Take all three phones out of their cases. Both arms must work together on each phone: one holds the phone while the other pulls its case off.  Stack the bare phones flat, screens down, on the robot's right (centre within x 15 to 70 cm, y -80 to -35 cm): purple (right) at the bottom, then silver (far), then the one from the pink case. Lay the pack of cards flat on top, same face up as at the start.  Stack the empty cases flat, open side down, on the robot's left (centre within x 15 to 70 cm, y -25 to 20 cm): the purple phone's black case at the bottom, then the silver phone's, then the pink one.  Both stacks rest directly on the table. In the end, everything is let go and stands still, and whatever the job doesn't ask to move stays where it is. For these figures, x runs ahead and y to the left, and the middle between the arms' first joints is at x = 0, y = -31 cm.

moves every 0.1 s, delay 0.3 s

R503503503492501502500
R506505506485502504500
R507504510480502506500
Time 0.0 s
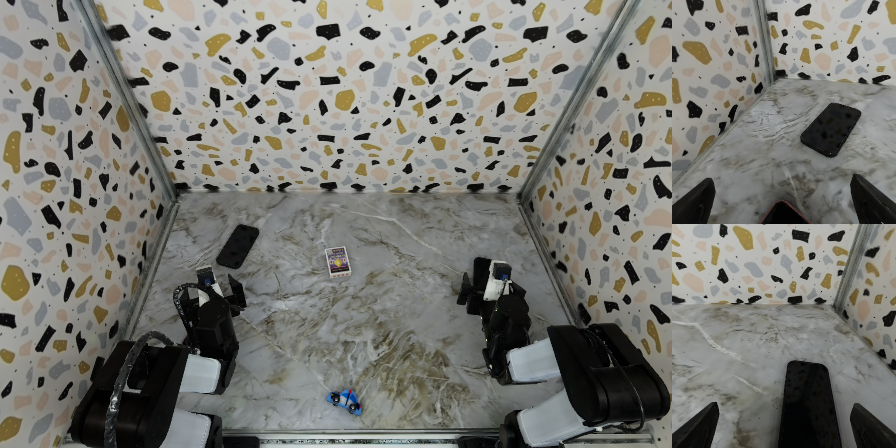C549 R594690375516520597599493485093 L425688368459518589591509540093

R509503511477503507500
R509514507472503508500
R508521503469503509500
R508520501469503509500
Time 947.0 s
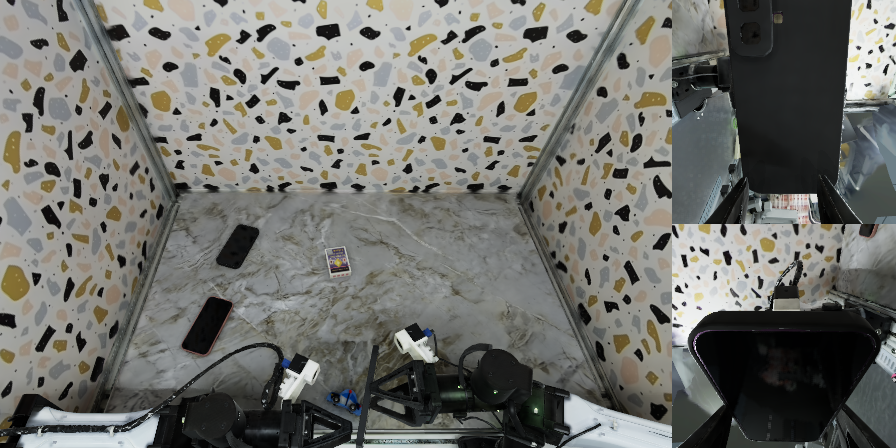C549 R514654295400505500505600499074 L507656282600496499496400499045

hold
hold
hold
L502500500
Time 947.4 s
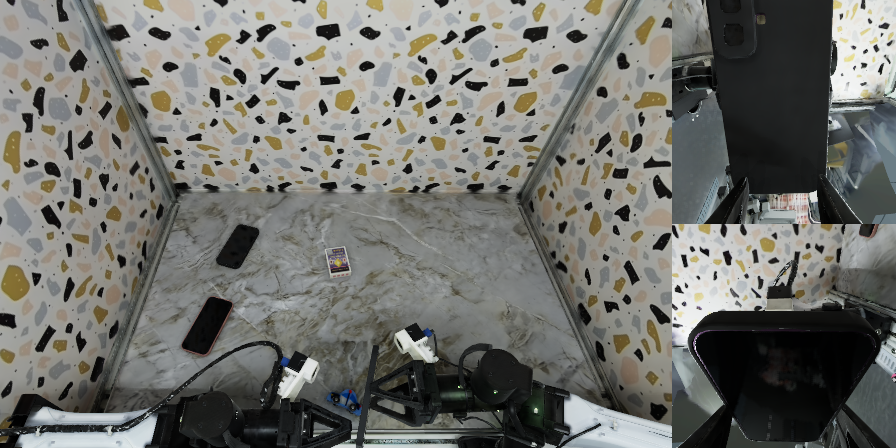C549 R514654295400505500505600499074 L507654282600495499495400499045

L504500500
L506499500
L507497500
L506494500
L506492499500500496500
L505492499500500496500
L506492500500500496500
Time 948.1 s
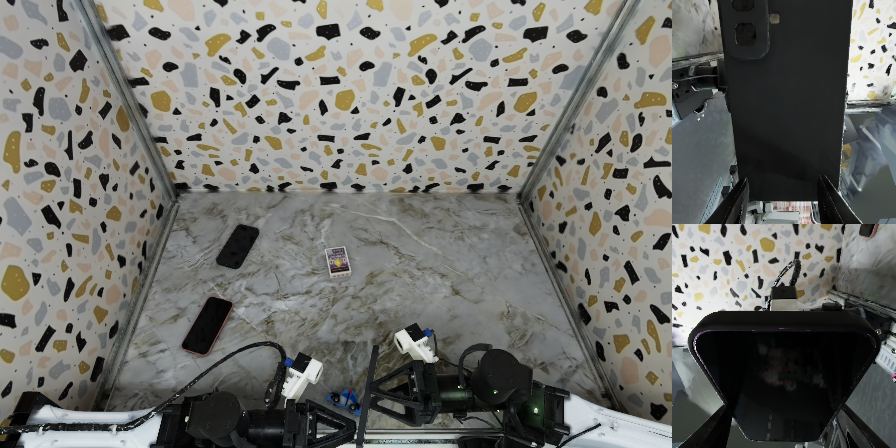C549 R514654295400505500505600499074 L508656282600498499498400499045

L506492500500500497500
L507494500
R499503501 L507496501
R499503501 L508497502
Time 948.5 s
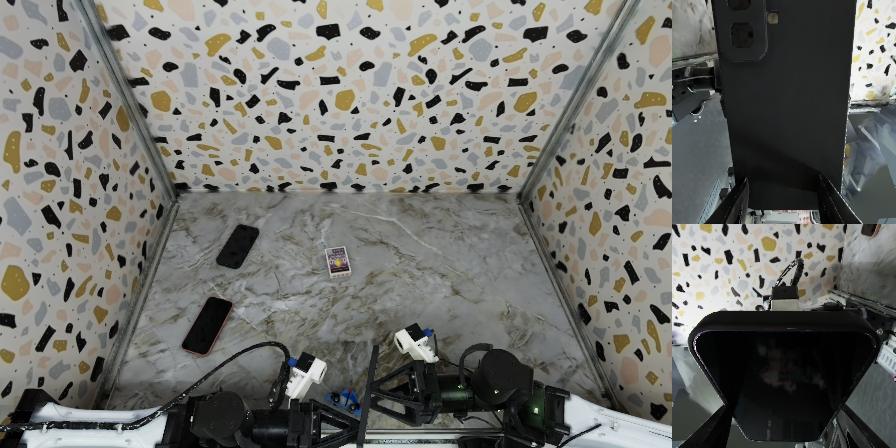C549 R515653295400504499504600499074 L510655282600496499496400499045

R499503503 L508497503
R499503503 L508497503
R499503503 L506497504500498498500
R499503502 L504497504500497498500
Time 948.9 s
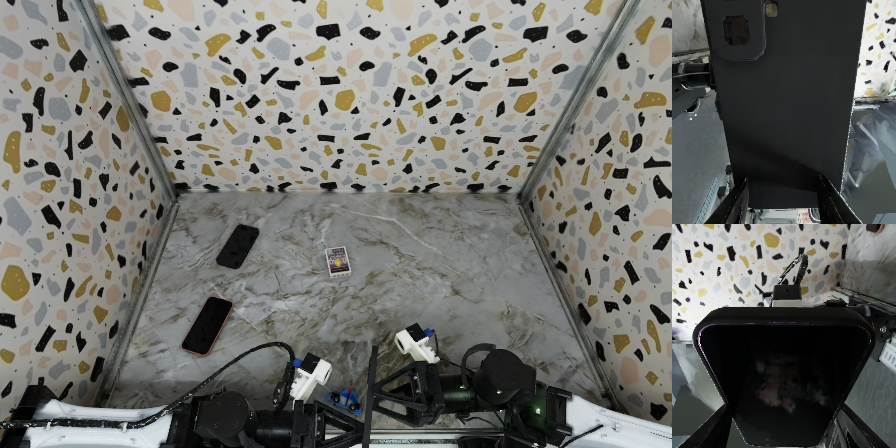C549 R515653294400504498504600500074 L512654281600496497496400499045

R499502502 L502497504500497498500
R499502502 L502497505500497498500
R499502502 L502497506499497498500
R499502502 L502497505500497498500
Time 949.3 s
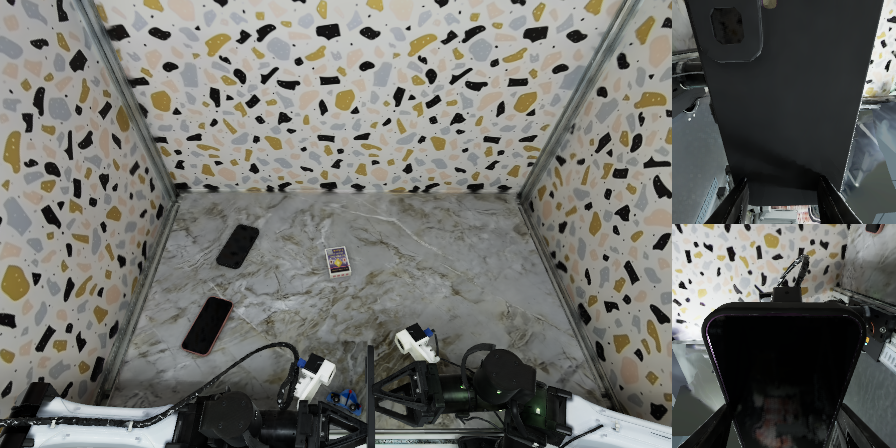C549 R515653294400504498504600500074 L513654281600496497496400499045

R499502502 L502497504500497498500
R499502503 L502497504500497498500
R499502503 L502497505500497498500
R499502502 L502497506500497498500
R499502502 L501497505500497498500
R499502503 L501497505499497498500
R499502503 L501497505500497498500
R499502503 L499497505500497498540
R499502503 L497497505500497498540
R499499502 L495502505499497500522
R499495502 L495508505499497502500
R499496502 L494508504499498502500
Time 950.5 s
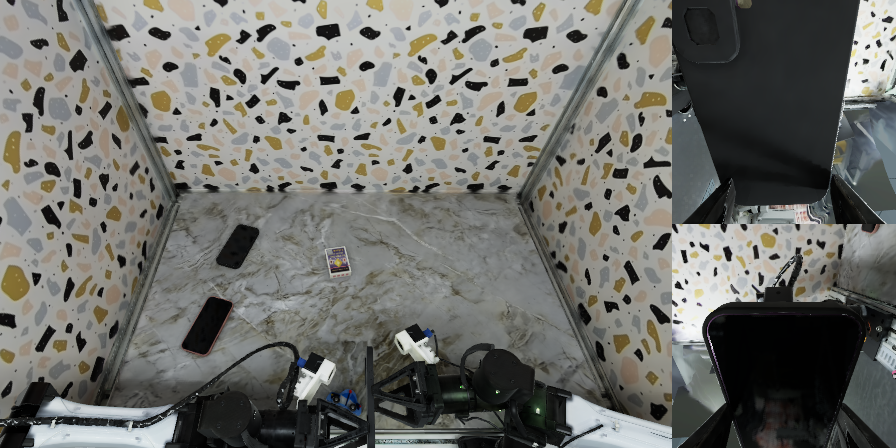C549 R515654294400506498506600499074 L513652281600493497493400499074

R500497500 L494510502
L496511502499499503500
R500500498 L498513502499499504500
L499513502499499504500
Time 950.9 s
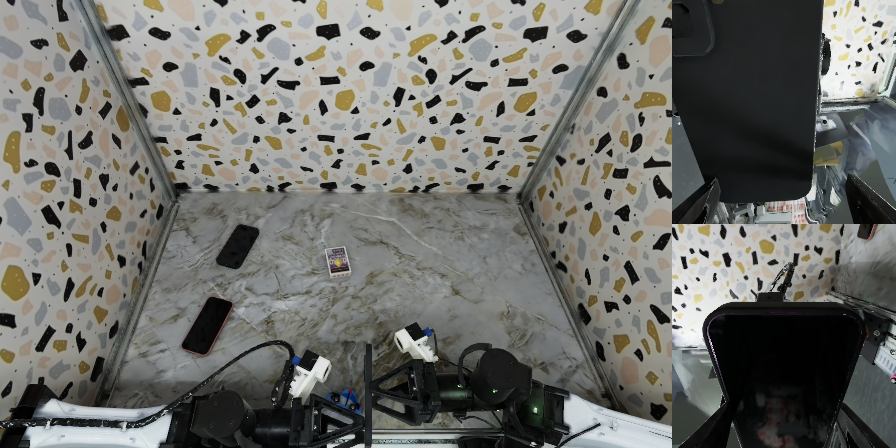C549 R514654296400506501506600499074 L511650282600491499491400499086

R500501498 L499512502499499504500
R500500497 L499511501
R500501498 L500510501
L500509501
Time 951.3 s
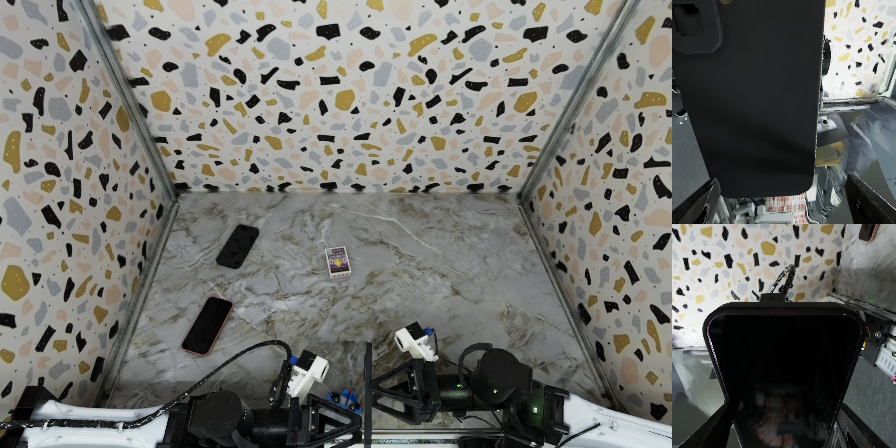C549 R514654296400505501505600499074 L510651282600492499492400499086

L500508501
L500508500
L500507500
L500506500
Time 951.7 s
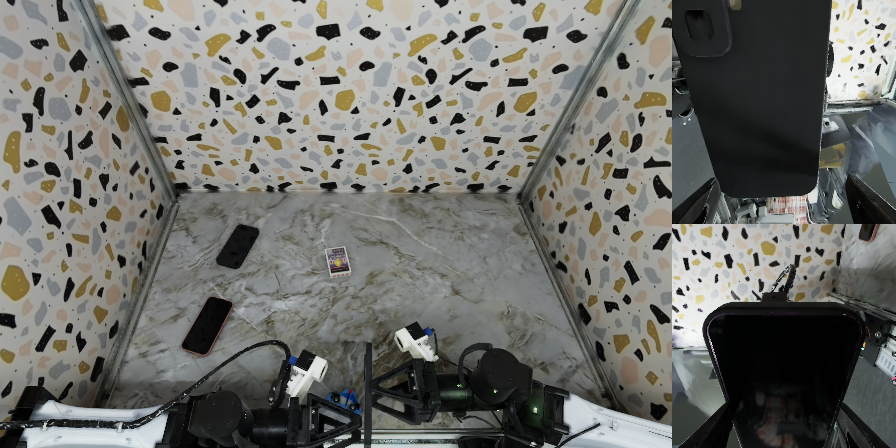C549 R514654296400505501505600499074 L510652282600493500493400499086

L500502500
hold
hold
hold
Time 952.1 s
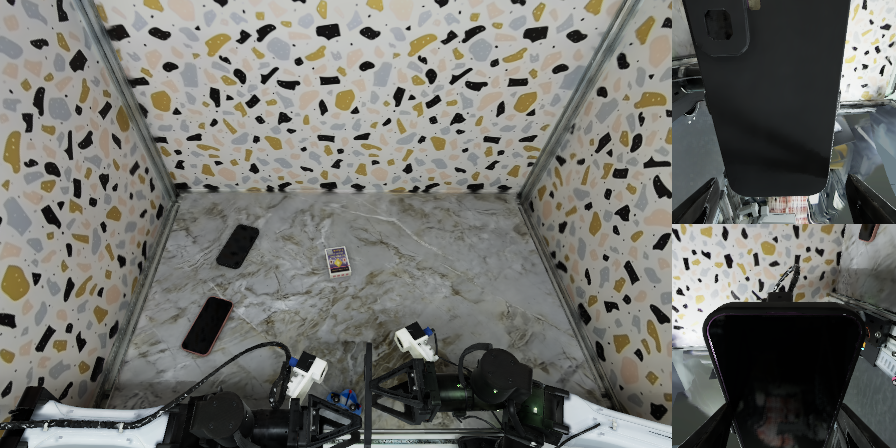C549 R514654296400505501505600499074 L510653282600495500495400499086

L500499502
L501499505
L501500506
L501500504
L502500502501503499500
L502499503501503499500
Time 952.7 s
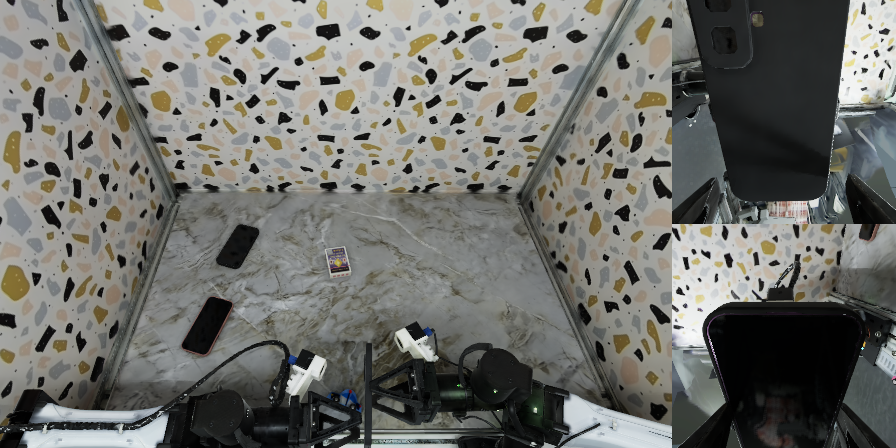C549 R514654296400505501505600499074 L510654284600495502495400500086

L502499503501503499500
L502496501501504498500
L502495501501504498500
L502495501500504498500
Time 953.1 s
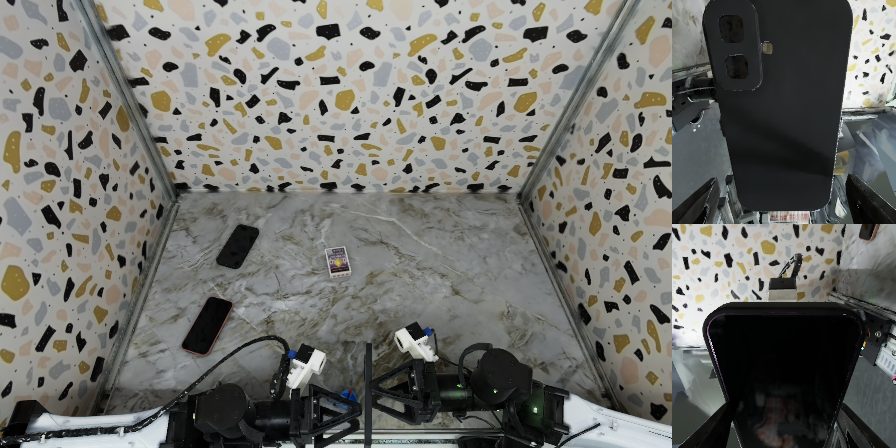C549 R514654296400505501505600499074 L510655287600496503496400499086

L502495501500504498500
L502493501501504497500
L502493501501503497500
L502493502501503497500
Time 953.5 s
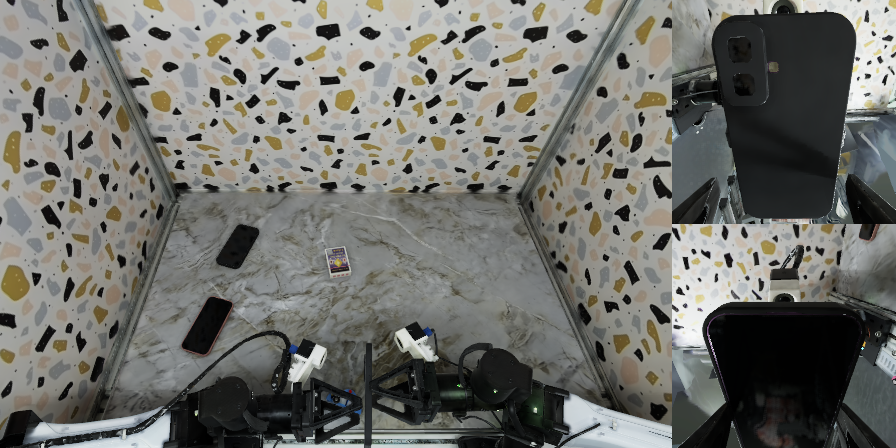C549 R514654296400505501505600499074 L510655289600497503497400500086

L501493502501503497500
L501493503501503497500
L501493502501503497500
L502493502501504497500
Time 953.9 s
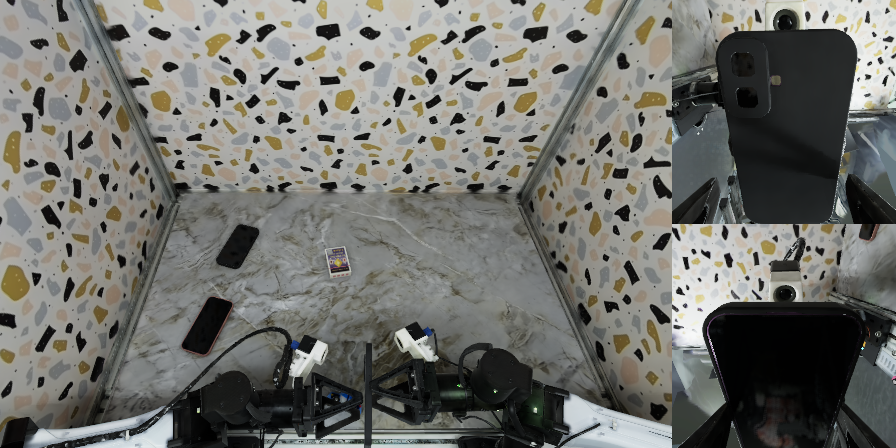C549 R514654296400505501505600499074 L511655291600497502497400500086

L502493502501503497500
L502493502501503497500
L502492501502503497500
L502492502502503497500
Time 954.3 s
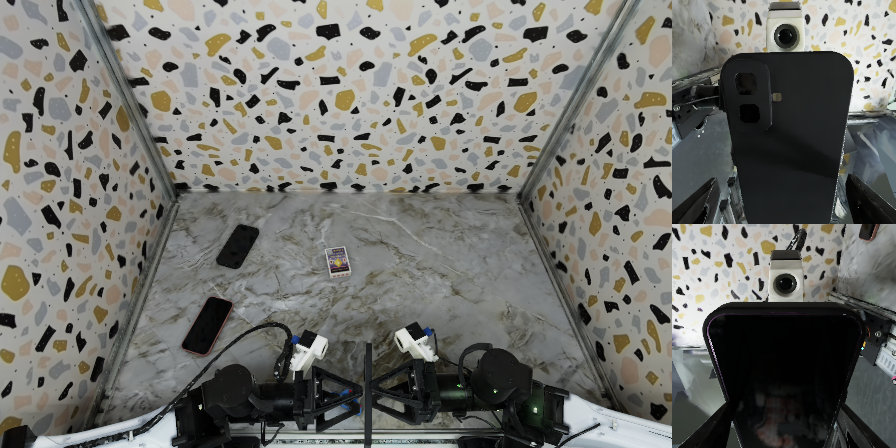C549 R514654296400505501505600499074 L511655294600497502497400500086

L501492501502503497500
L501491499502503497500
L501490497502503497500
L501490496502503497500
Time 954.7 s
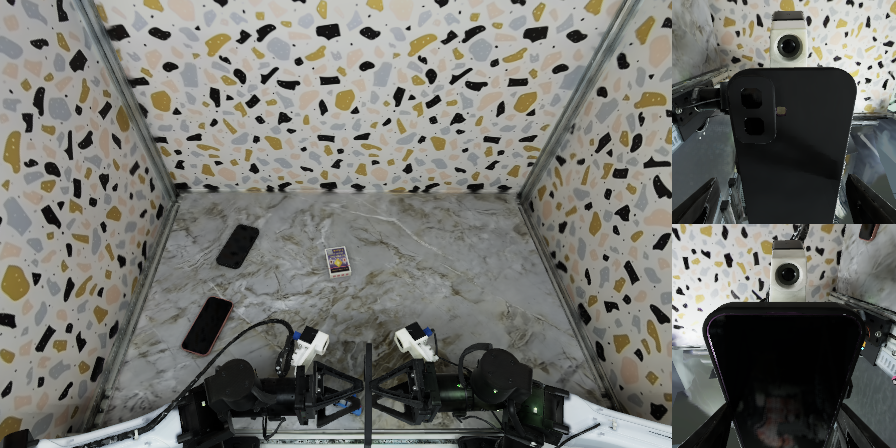C549 R514654296400505501505600499074 L511656296600497502497400501086

L501490497502502497500
L501490498502502497500
L501491499502501497500
L501492499501501497500
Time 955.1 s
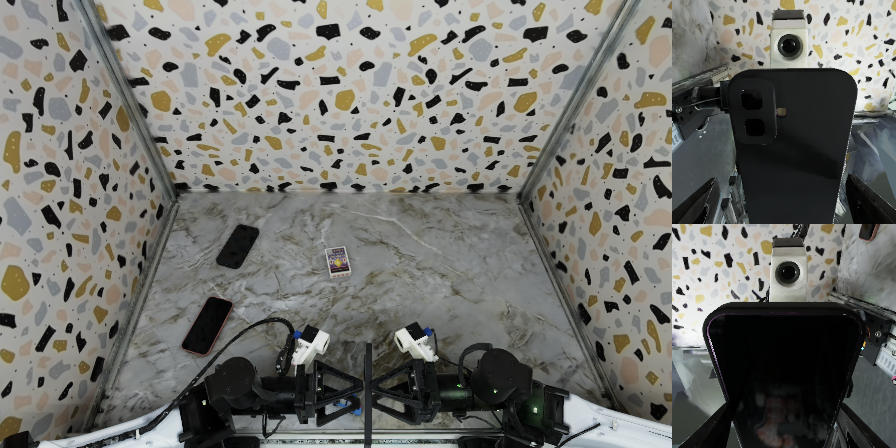C549 R514654296400505501505600499074 L511656295600497500497400500086

L500492499
L500494499
L500495500
L500496500
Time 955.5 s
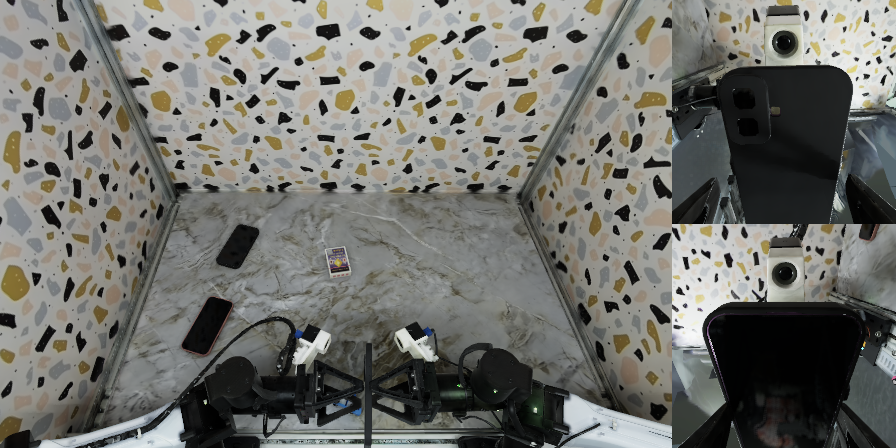C549 R514654296400505501505600499074 L511655295600496499496400500086

L500497500
L500498500
hold
hold
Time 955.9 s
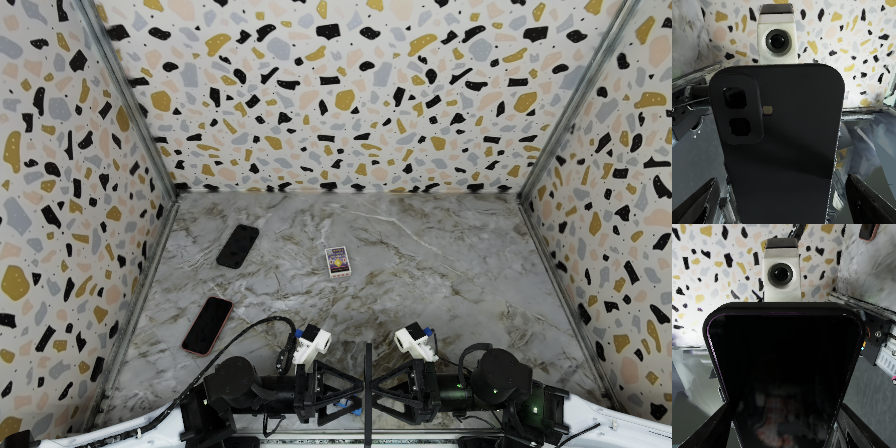C549 R514654296400505501505600499074 L511654295600494499494400499086

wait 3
L502500500
L504501500500499501500
L505501500
L506501500
L506501501
L506500502501497500500
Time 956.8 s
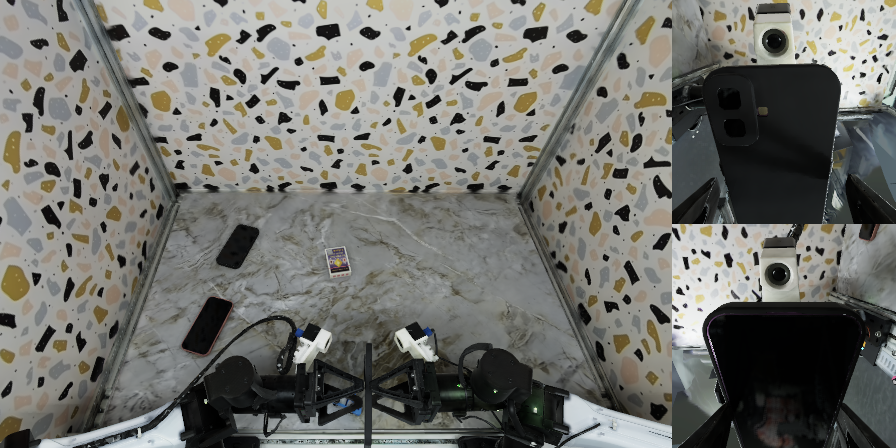C549 R514654296400505501505600499074 L512653295600494499494400500086

L504499502
L502497502
L500498503
L500498502
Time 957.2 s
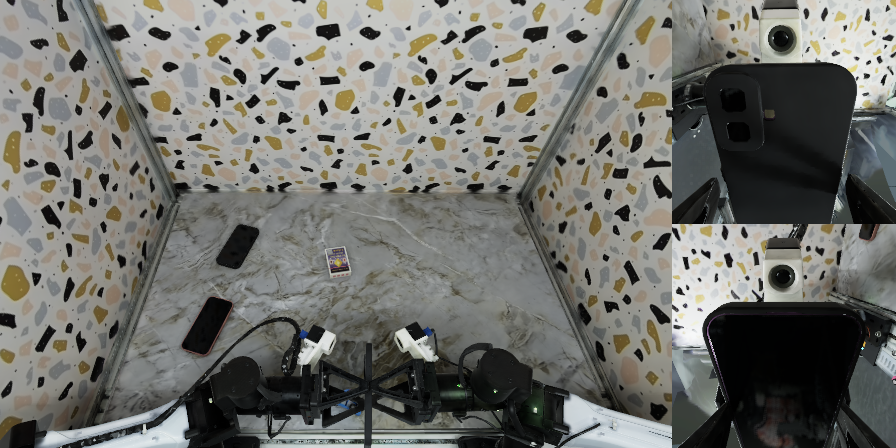C549 R514654296400505501505600499074 L514654294600496499496400501086

hold
hold
hold
hold
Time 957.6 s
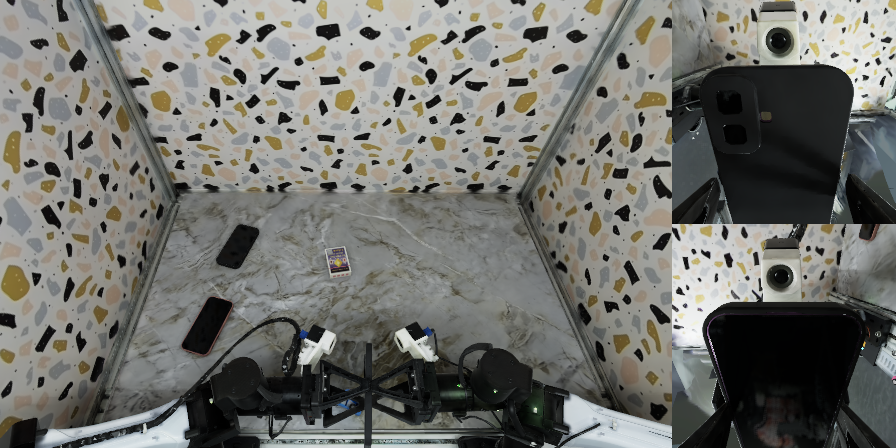C549 R514654296400505501505600499074 L514654295600495500495400501086

hold
L500499499501501500463
L500500499500501500463
L500499499500501500476
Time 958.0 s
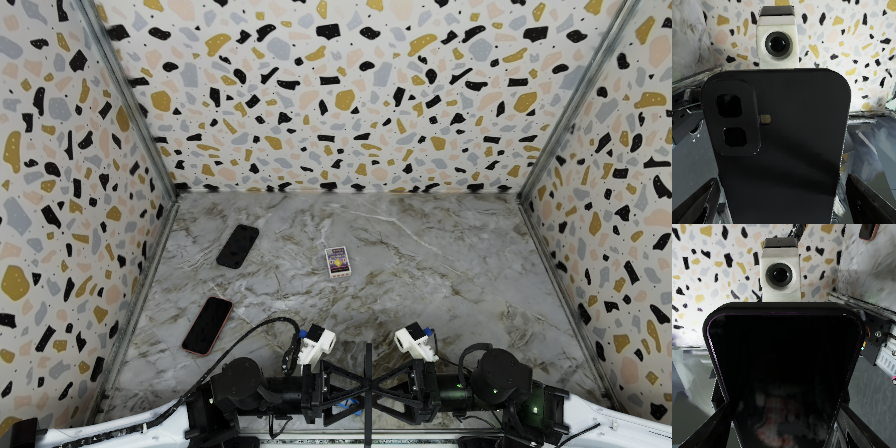C549 R514654296400505501505600499074 L514654295600495501495400500086

L500498500500500500476
L500499500500500500476
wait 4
R500501500499500499514
R500501500499500499514
R500501500499500499512
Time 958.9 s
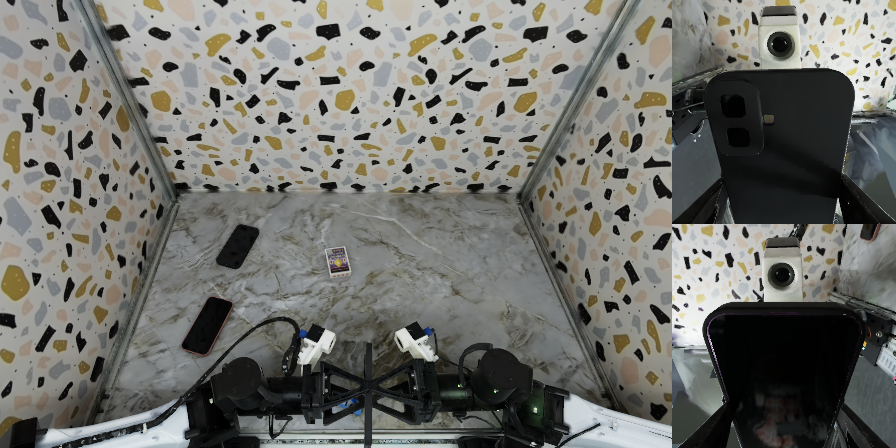C549 R514653296400505501505600499074 L514654295600496501496400499074

L500498500
L500497500
L500497500
L500497500
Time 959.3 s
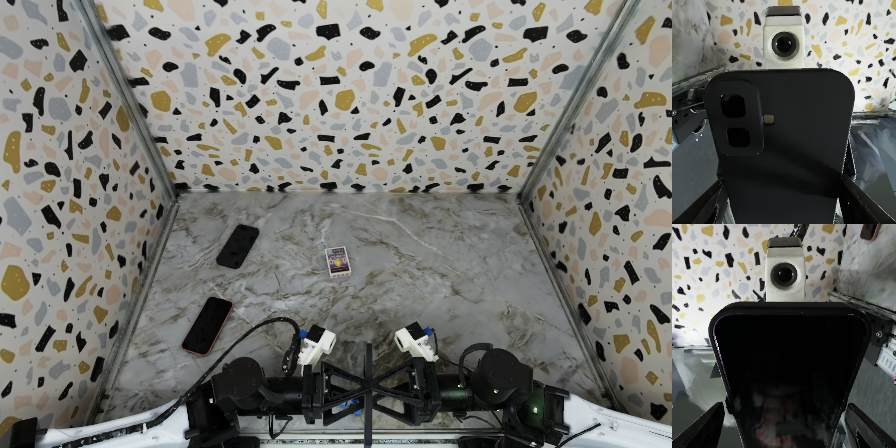C549 R514653296400505501505600499086 L514655295600497501497400500074

L500497500
L500497500
L500498500
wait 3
R500498500
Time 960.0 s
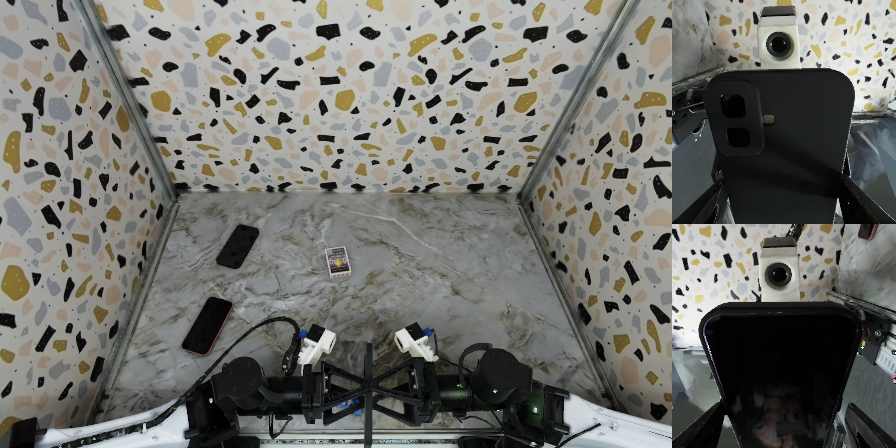C549 R514654296400506501506600498086 L514654295600497501497400500074

R500498500
R500498500
R500498500
R500498500
R500498500
R500498499
hold
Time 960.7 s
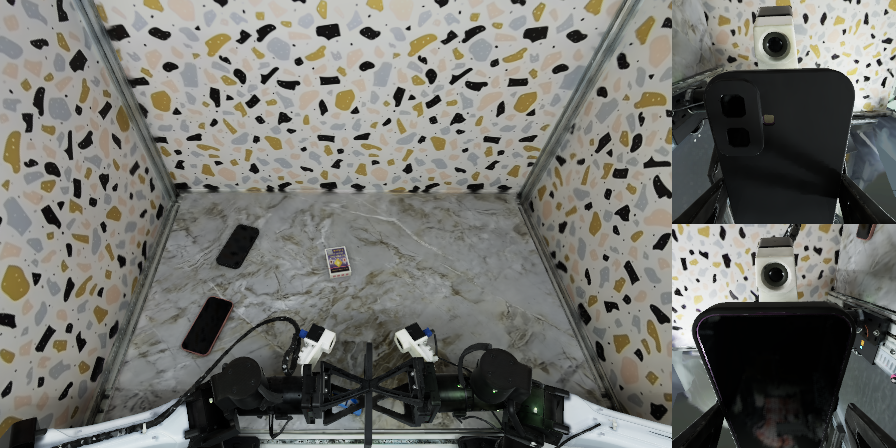C549 R514654296400506501506600498086 L514654295600496501496400499074

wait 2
R501499503
R502499506
R501500508
R501500510
R500501508
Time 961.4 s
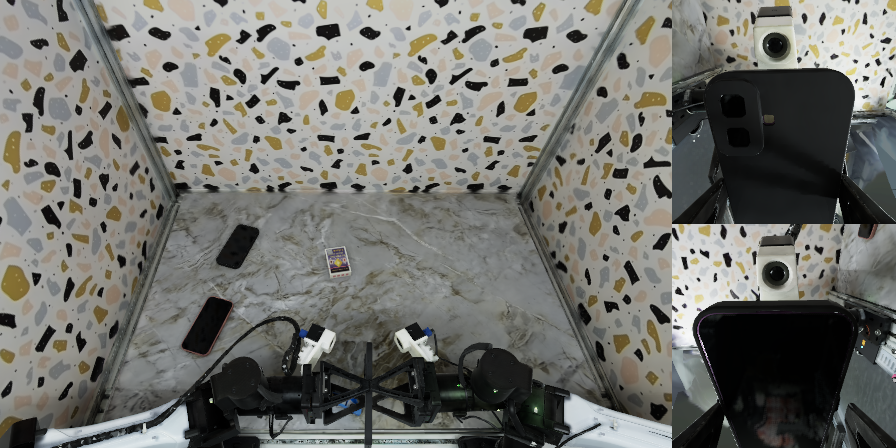C549 R514654296400506500506600498086 L514654295600496501496400499074

R500499507
R499499507
R499498507
R497496506502499502500
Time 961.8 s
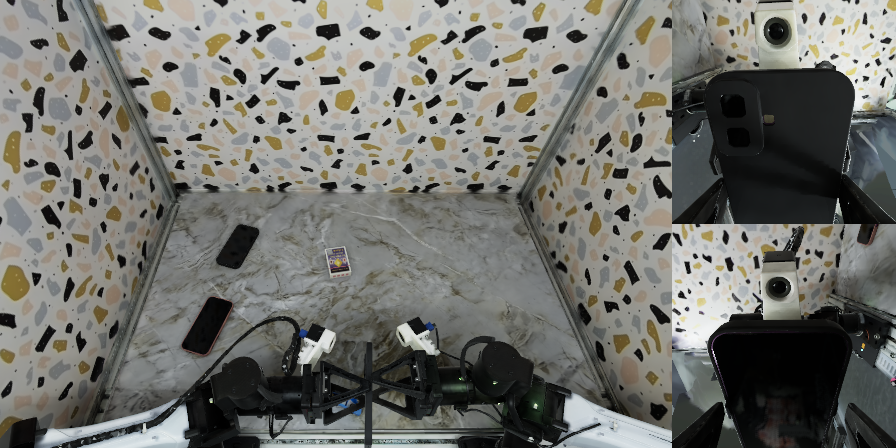C549 R515654299400506501506600498086 L514654295600496501496400499074

R496495504503499503500
R496495503503499503500
R498495503503499503500
R499496503
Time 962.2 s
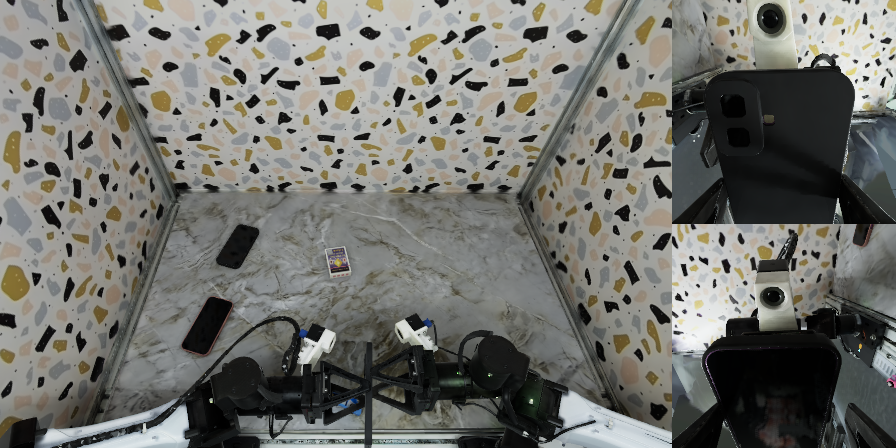C549 R515654300400507500507600497086 L514654295600496501496400499074

R500497502
R499497502
R499497502
R499498502
